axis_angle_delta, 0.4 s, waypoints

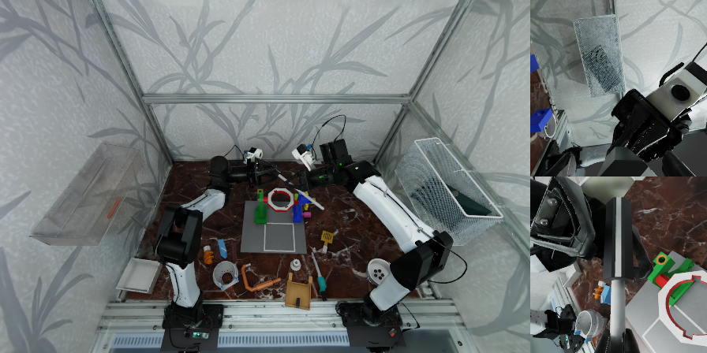R 346 -25 310, 22 81 -55, 58 -56 -60, 10. L 393 27 310, -1 -100 8, -10 8 99, 61. Camera -111 61 894, 64 -1 -77, -1 -100 0

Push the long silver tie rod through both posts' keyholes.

right position: 0.0 0.0 0.0; rotation: -0.10 0.93 0.35 0.1; gripper: 0.0
left position: 0.4 -0.1 0.5; rotation: -0.39 -0.68 0.62 1.4; gripper: 6.2
